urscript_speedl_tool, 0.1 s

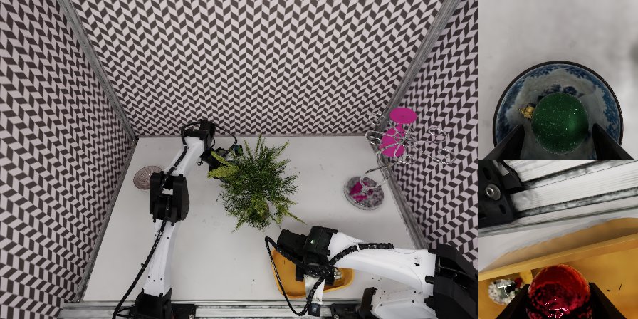R 204 818 194, 16 99 -2, -97 16 17, 55. L -64 821 594, 51 86 5, 15 -3 -99, 67. Camera 881, -2 78 62, 100 2 0

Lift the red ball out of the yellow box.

speedl(in_tool([0.026, 0.076, -0.132, -0.88, 0.05, 0.19]), a=5) # right
rq_move(136) # right
speedl(in_tool([-0.063, 0.055, -0.109, 0.15, 0.31, -0.44]), a=5) # left
rq_move(68) # left
